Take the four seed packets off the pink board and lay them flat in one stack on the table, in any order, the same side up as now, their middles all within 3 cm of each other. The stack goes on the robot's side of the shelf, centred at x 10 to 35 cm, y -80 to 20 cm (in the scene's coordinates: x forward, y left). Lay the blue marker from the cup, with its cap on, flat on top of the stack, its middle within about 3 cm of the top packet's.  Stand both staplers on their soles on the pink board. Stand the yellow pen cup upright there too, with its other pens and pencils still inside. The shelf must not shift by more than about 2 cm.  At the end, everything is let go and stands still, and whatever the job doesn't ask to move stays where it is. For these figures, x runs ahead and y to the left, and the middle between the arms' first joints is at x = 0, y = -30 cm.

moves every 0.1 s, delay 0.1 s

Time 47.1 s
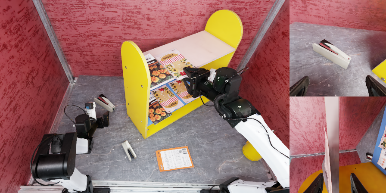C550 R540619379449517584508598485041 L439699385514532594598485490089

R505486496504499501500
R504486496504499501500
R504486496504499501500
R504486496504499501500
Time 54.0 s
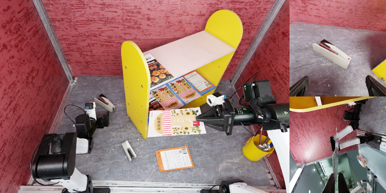C550 R541621322403522501522595479004 L439699385514532594598485490089

R499541489501491496496
R502541491503492496496
R504543493503493496496
R506545498503494496497
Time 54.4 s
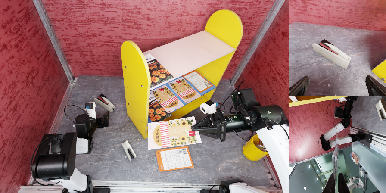C550 R541635321404527495527595483004 L439699385514532594598485490089

R508544501503495496496
R510544503504496496496
R509532500503496497496
R509531500503496498496
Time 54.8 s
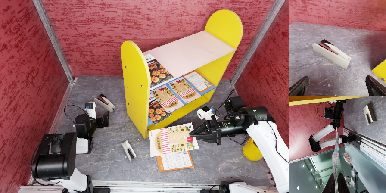C550 R543649323405531493532594488004 L439699385514532594598485490089

R509533501503496498496
R511541501502496497496
R508532500501496498496
R508531501503496498496
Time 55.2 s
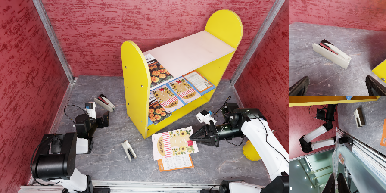C550 R546661326406535492535593493004 L439699385514532594598485490089

R509533502504496498496
R511540504503497497496
R508531503502497498496
R507531502502497498496
